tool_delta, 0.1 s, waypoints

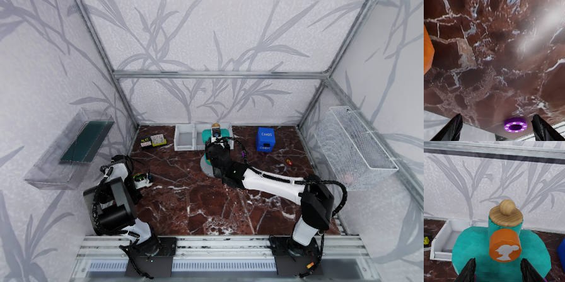R 21 592 495, -10 17 98, 99 -5 10, 44. L -385 832 321, -14 98 -12, 65 0 -76, 66. Camera 887, 1 77 63, 100 -1 0

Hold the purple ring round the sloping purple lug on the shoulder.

R500515447498503503501 L499500501500500500501
